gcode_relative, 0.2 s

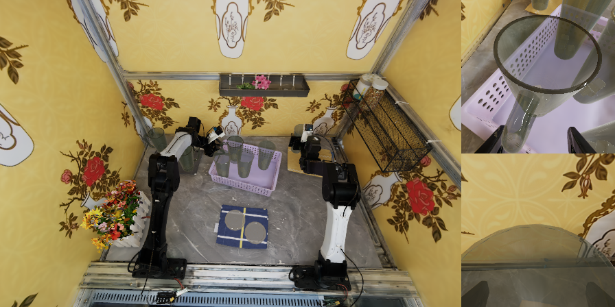R 637 -309 126, 98 0 -20, 0 -100 0, 90. L 540 107 111, 15 -82 -55, -97 -24 8, 55. Camera -120 16 883, 63 4 -78, 6 -100 -1

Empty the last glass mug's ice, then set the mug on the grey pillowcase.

T1 G91 G1 X-0.9 Y0.5 Z0.0 A0.1 B0.2 C0.0 S89.7
T2 G91 G1 X-2.3 Y-2.3 Z0.3 A0.2 B-0.3 C0.0 S40.1
